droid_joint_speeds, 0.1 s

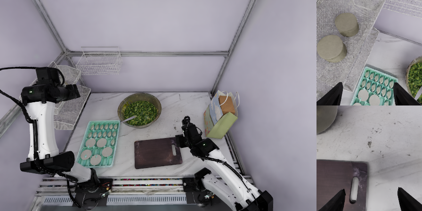R joints 27 48 40 -44 12 13, 226 -217 140, 61 11 -78, 18 -98 0, 79. L joints 11 90 122 -77 -9 -7, 354 398 384, 65 28 -70, 38 -92 -2, 72. Camera -131 -60 876, 64 -1 -77, -1 -100 0

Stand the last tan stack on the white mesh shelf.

[0.00, 0.00, 0.00, 0.00, 0.00, 0.00, 0.14, -0.31, -0.05, 0.02, -0.13, -0.24, -0.26, 0.22]
